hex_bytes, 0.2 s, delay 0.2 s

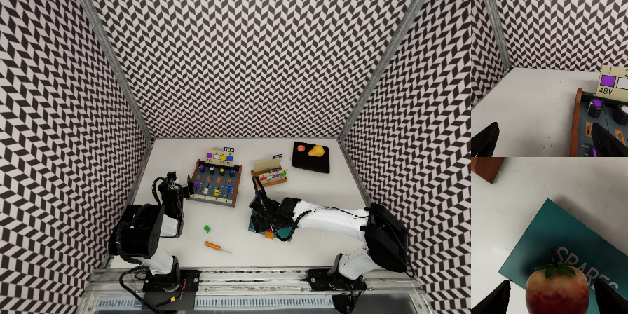R 119 807 328, -12 94 33, 94 0 35, 84. L -257 750 495, -15 13 98, 99 2 14, 92. Camera 879, 0 77 64, 100 0 0

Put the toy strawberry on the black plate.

804805806800800800198800800800800800800000
